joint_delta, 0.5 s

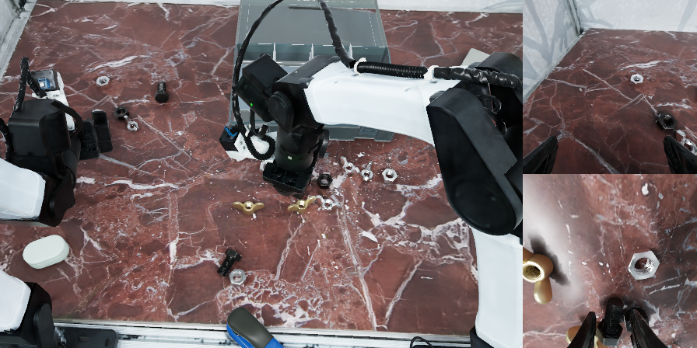R joints 45 117 82 -51 0 -28, 285 -29 28, 7 6 -100, 95 -31 5, 30. L joints 0 91 18 48 -16 -4, 364 346 67, 86 27 -42, 27 -96 -6, 95. Camera -124 -5 708, 53 3 -85, 5 -100 0

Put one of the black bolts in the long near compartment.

R500516491527497510499
